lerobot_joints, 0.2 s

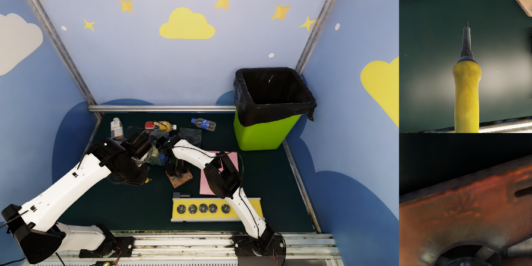R joints 48 137 117 -71 0 34, 309 37 34, -1 -1 -100, 25 -97 1, 39. L joints -38 77 81 -86 -3 -27, 192 168 213, 14 -2 -99, -18 -98 0, 14. Camera -121 -53 879, 64 -2 -77, -1 -100 1
{"right_j1.pos": 48.4, "right_j2.pos": 136.7, "right_j3.pos": 117.0, "right_j4.pos": -70.8, "right_j5.pos": 0.1, "right_j6.pos": 33.5, "right_grip.pos": 40, "left_j1.pos": -37.8, "left_j2.pos": 77.3, "left_j3.pos": 81.2, "left_j4.pos": -86.1, "left_j5.pos": -3.0, "left_j6.pos": -26.9, "left_grip.pos": 14}

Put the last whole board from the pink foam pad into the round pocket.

{"right_j1.pos": 48.2, "right_j2.pos": 137.7, "right_j3.pos": 117.9, "right_j4.pos": -71.4, "right_j5.pos": 0.3, "right_j6.pos": 33.5, "right_grip.pos": 30, "left_j1.pos": -37.8, "left_j2.pos": 77.3, "left_j3.pos": 81.2, "left_j4.pos": -86.1, "left_j5.pos": -3.0, "left_j6.pos": -26.9, "left_grip.pos": 0}
